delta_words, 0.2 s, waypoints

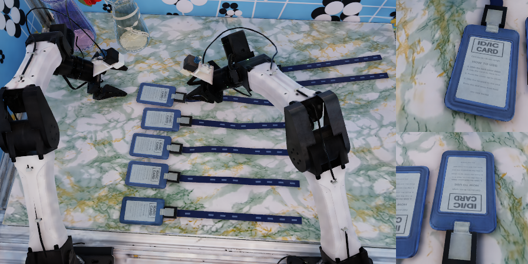R -29 805 472, -81 59 5, 9 3 100, 43. L -225 799 499, 80 60 7, 5 4 -100, 80. Camera 852, -1 92 39, 100 1 0

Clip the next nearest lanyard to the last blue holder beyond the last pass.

R right 2 up 30 away 8 tipaway 4 ccw 1 tipleft 4 open 1 L right 3 up 37 near 2 tipaway 3 tipright 2 open 1
